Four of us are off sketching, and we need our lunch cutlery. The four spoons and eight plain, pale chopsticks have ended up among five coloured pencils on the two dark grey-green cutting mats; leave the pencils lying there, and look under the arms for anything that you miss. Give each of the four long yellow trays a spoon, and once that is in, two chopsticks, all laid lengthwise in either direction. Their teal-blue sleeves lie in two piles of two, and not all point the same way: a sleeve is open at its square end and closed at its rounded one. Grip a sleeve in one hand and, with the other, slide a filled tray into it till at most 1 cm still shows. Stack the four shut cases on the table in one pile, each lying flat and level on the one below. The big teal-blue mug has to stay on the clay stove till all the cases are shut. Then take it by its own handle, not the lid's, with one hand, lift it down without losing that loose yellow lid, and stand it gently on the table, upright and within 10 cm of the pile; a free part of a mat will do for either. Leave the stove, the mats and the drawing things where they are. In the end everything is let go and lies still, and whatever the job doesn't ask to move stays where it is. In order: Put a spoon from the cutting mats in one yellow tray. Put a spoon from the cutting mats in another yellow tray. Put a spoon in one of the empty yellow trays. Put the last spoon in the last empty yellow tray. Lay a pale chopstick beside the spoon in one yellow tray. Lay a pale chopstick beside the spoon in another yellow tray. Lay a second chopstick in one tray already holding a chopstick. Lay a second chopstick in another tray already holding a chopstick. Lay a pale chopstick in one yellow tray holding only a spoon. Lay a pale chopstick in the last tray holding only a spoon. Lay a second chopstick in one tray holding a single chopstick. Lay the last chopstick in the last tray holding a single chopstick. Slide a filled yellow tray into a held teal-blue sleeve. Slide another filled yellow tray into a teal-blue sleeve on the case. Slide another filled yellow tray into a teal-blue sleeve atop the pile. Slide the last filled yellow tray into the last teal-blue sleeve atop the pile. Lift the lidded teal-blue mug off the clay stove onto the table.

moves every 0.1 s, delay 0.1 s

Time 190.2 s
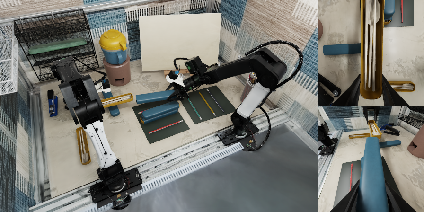C547 R513680432414546479477500597047 L434679415538592514536500407041

L498504498499507500490
L501505497499506499490
L501504497499505500490
L500503498499504500490
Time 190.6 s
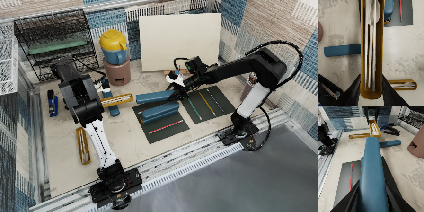C547 R513680432414546479477500597047 L434679415538591513532500405041

L500503498
L500503498
L500503498
L500502498
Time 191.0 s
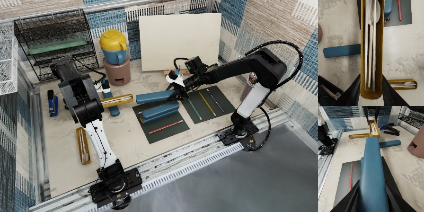C547 R513680432414546479477500597047 L434679415539591512530500404041

L499502498
hold
hold
hold
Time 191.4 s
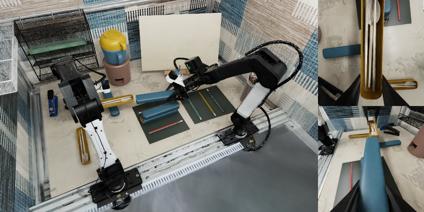C547 R513680432414546479477500597047 L434679415539591512529500404041

L500503499
L501504500498500500490
L505504501498501499490
L508503502499502499490
L511501503500503500490
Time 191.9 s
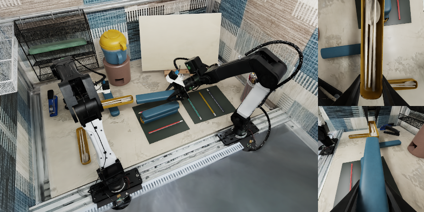C547 R513680432414546479477500597047 L434681415539591510528498404041

L512499504500504500490
L512500504500503500490
L508500502
L507499502500502500490
